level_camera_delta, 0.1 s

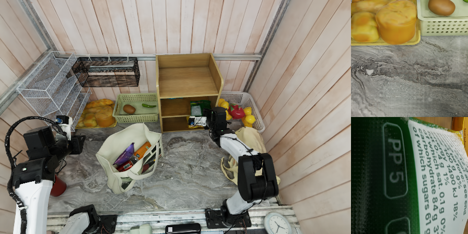R 168 688 605, -18 40 90, -4 -91 40, 43. L -406 585 376, -3 58 81, 100 0 4, 40. Camera 879, 0 77 64, 100 0 0

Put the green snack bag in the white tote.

R494502490501498501492 L500500500500500500499
